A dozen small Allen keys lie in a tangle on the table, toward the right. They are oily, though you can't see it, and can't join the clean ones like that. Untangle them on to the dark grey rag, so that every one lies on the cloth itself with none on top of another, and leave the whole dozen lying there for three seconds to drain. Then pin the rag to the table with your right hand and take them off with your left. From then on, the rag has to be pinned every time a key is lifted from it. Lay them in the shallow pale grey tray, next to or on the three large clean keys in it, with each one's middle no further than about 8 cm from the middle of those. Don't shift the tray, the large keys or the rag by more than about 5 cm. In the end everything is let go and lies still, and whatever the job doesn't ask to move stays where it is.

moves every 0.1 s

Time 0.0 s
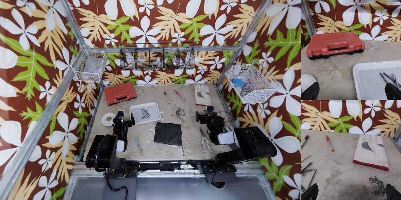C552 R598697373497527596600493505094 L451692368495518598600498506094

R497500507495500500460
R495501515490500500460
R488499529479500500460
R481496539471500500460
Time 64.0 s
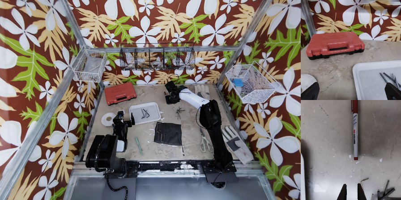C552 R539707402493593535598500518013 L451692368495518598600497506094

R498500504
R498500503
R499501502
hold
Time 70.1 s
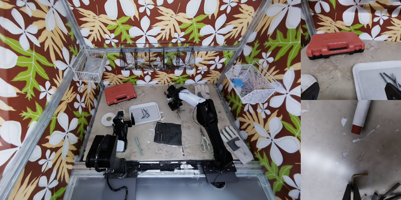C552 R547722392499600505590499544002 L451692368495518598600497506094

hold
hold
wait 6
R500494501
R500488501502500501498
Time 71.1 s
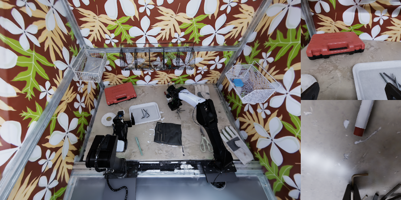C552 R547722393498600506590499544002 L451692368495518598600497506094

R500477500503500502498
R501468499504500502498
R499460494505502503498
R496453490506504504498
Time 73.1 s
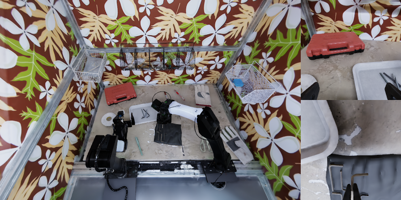C552 R522713356498600503599503487002 L451692368495518598600497506094

R503500496
R503500496
R503500496
R503500496
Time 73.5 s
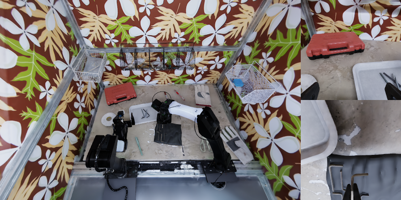C552 R522713355498600503599503485002 L451692368495518598600497506094

R503500496
R502499497
R501498498
R500497499
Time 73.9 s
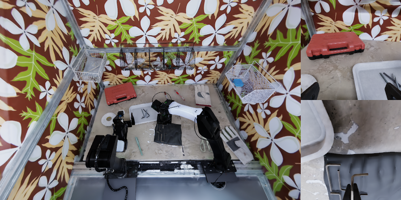C552 R522713355499600501599501485002 L451692368495518598600497506094

R500497500
R500497501
R500497501
R500497501
R500498501
R500498501
R500498501
R500498501
R500497501
R499497501
R499497501
R499498501
R499498501
hold
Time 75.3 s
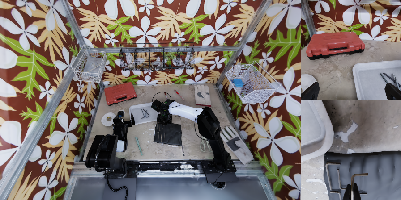C552 R523713354499600502599501485002 L451692368495518598600497506094

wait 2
R499505500
R499510500499499499498
R500516500
R500520499498500497498
R500522499498500497498
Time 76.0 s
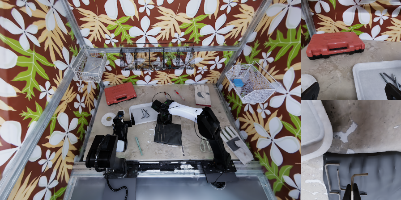C552 R523714354499600501599501485002 L451692368495518598600497506094

R500523499497500496498
R500523499497499496514
R501523499497499496511
R500519499498500497508
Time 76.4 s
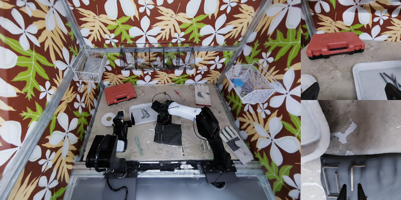C552 R523715354500600501599500485013 L451692368495518598600497506094

R500517500
R500517500498500498500
R500516499498499497500
R500509499499499498500
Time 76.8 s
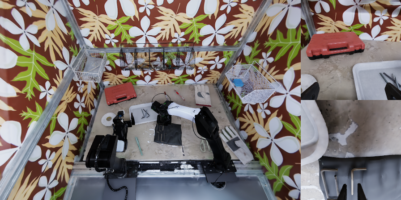C552 R523718354501600500599499486013 L451692368495518598600497506094

R499498500500500500500
R498481502503500503500
R497469502505500505500
R497461503506500507500
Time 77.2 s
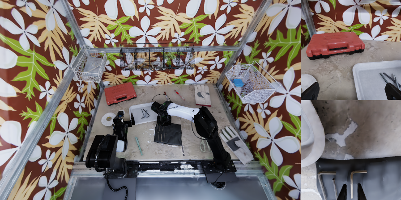C552 R523718354501600500599499486013 L451692368495518598600497506094

R497454503507500508500
R505461510506504506500
R513473516504508504500
R525483529502516502500
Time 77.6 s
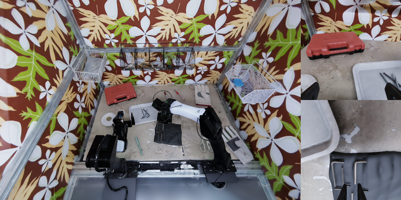C552 R522710356496600505599505485013 L451692368495518598600497506094

R534486540501522502500
R542486549501527502508
R544486553501530502508
R545489552501530502505
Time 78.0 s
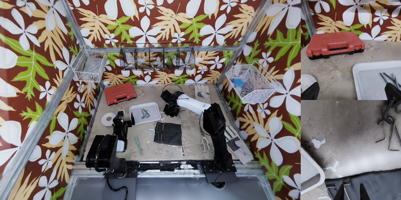C552 R537707372495600507590507457020 L451692368495518598600497506094

R547495549499531501500
R545500541498528500500
R542501535497526500500
R531499525498520500500
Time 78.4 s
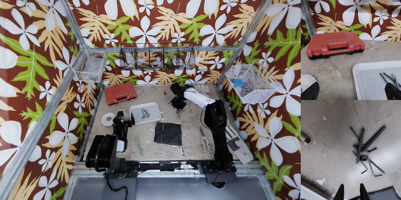C552 R552707386497600508574508433020 L451692368495518598600497506094

R523497518498515500500
R513497508498509500500
R506498502498505500500
R503499499499503500500
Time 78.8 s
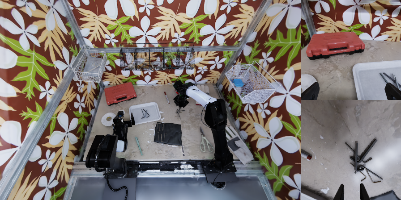C552 R556707389497600508568508427020 L451692368495518598600497506094

R502499499
R502499500
R502499500
R502499500
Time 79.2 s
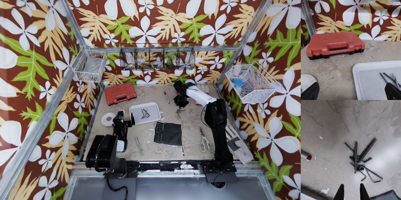C552 R556707389497600508567507426020 L451692368495518598600497506094

hold
hold
R500510497497501499500
R499519496495501498500
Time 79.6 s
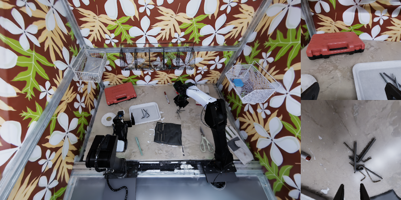C552 R556707389498600507566507425020 L451692368495518598600497506094

R499525495494501497500
R500524496494500498500
R500518498496500498500
R499513499
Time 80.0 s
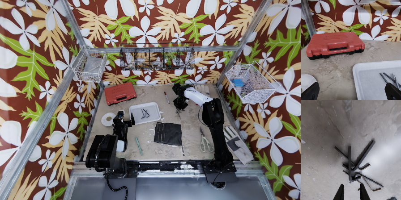C552 R557715388501600501566500425020 L451692368495518598600497506094

R499511500498500499500
R499512500
R499513500498500499500
R499512501
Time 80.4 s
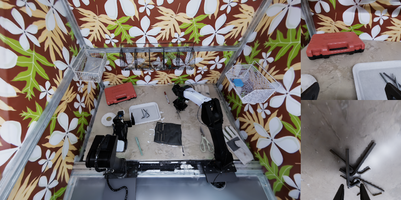C552 R557718387502600498565498424020 L451692368495518598600497506094

R498512501499499500500
R498509502
R498507502
R498505502
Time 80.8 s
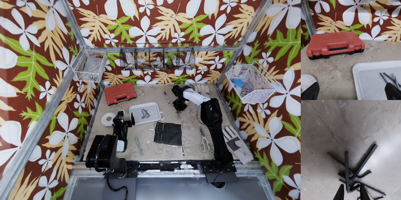C552 R557719387502600498565497424020 L451692368495518598600497506094

R498504501
R498504501
R499504501
R499504500
R499503500
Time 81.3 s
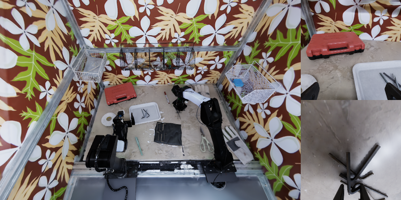C552 R556720388502600498565498424020 L451692368495518598600497506094

R499502499
R500502499
R500502498
R500502498
R501501498
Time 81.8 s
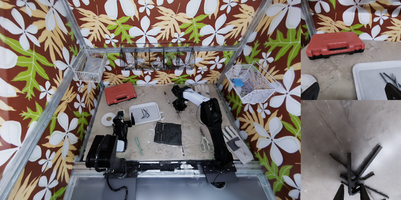C552 R556720388501600498566498425020 L451692368495518598600497506094

hold
hold
hold
hold
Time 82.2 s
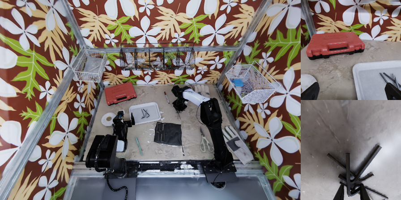C552 R556721387502600498566497425020 L451692368495518598600497506094

R500499500500501500479
R500499501500500500479
R500499500500500500492
R500499500500501500493
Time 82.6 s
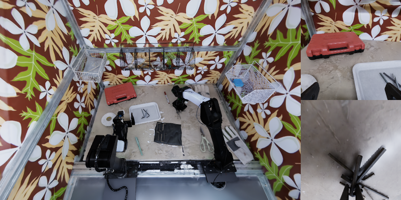C552 R556721387501600498566497425007 L451692368495518598600497506094

R500499500500500500493
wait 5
R500493501
R499488501502501501493
R499476502504500502493
R498466503506500503493
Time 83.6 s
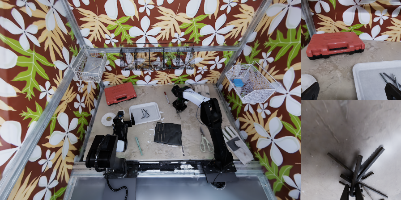C552 R557720387502600497566497425007 L451692368495518598600497506094

R495458498507499504493
R491452494509497505493
R481459478508492504493
R474471464506487503493
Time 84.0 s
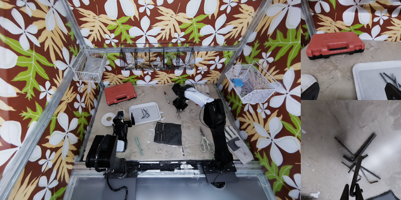C552 R554711383499600502569501427007 L451692368495518598600497506094

R465483449505481503493
R462488443505478503493
R461487437506476504493
R460484436507474506493
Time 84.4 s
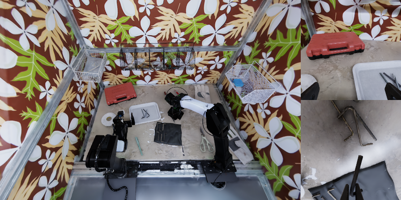C552 R542711361500600500584499446007 L451692368495518598600497506094

R463484436507474507494
R465485436507475507494
R471488442506477506494
R475490447505479505494
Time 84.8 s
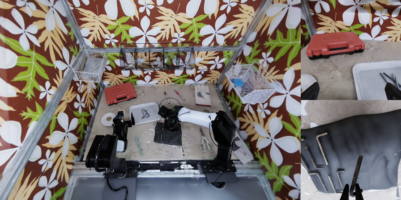C552 R532710337498600501596502472007 L451692368495518598600497506094

R482496460504484503494
R486501471503488502494
R492503486502493502494
R496503496502496501494
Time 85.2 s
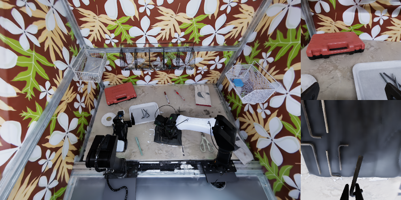C552 R528711327499600500599501485007 L451692368495518598600497506094

R497501502502499502494
R498500503
R498500502
R499500502
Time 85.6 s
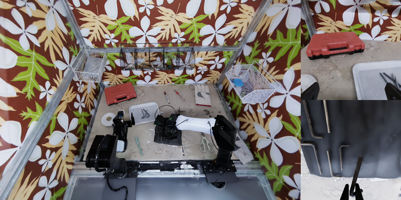C552 R527712327498600501599502485007 L451692368495518598600497506094

R499499502
R499500502
R500499502
R500499502
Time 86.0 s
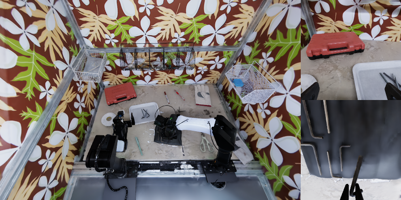C552 R527712327498600501599502485007 L451692368495518598600497506094

R500498502
R499497502
R500497502
R500497501
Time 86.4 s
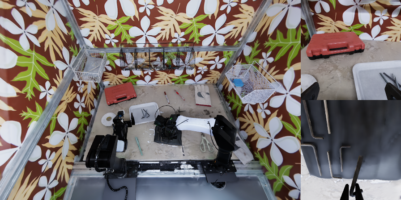C552 R527712327498600501599503486007 L451692368495518598600497506094

R500497501
R500497501
R500497500
R500497500
R500498500
hold
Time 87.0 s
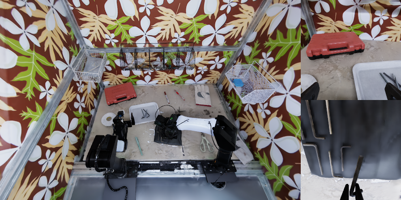C552 R527711328497600502599503486007 L451692368495518598600497506094

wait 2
R500506500499500498494
R500512499499500497494
R500517500498500496494
R500522499498500495494
R500524499497500494494
R500522499498500495494
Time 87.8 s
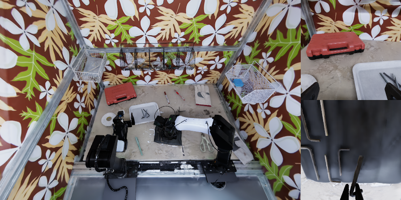C552 R528715328500600501599500486007 L451692368495518598600497506094

R500516499498500497514
R499512499499500498510
R500511499499500498507
R500511498498500497500
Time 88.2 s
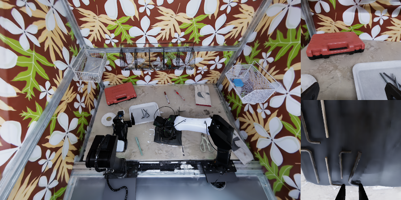C552 R527716328499600501599501486016 L451692368495518598600497506094

R501511498498500497500
R501511498498500497500
R501509498
R499499499500500500500
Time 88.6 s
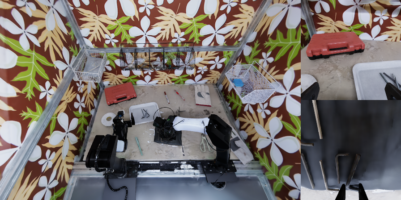C552 R528718328502600500599498486016 L451692368495518598600497506094

R498490500501500502500
R497478500502500505500
R497468500504500507500
R499462506505503509500
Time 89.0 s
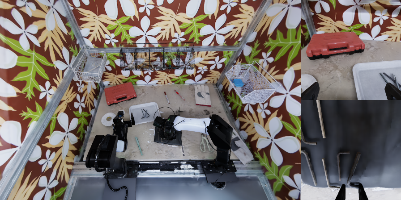C552 R527715328499600501599501486016 L451692368495518598600497506094

R501460512505506509500
R509472526503513506500
R515482538501520503500
R522487554501529503500
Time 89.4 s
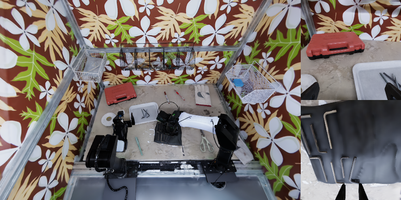C552 R529709333495600504597506477016 L451692368495518598600497506094

R525489561500533503500
R531494567499537502500
R535498570498540501500
R539498571498541501500
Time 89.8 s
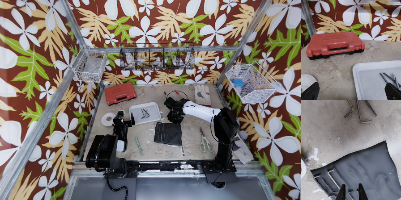C552 R541708358495600508579509439016 L451692368495518598600497506094

R542497570498542502500
R544496565498540502500
R545496560498539502500
R541497549498535502500
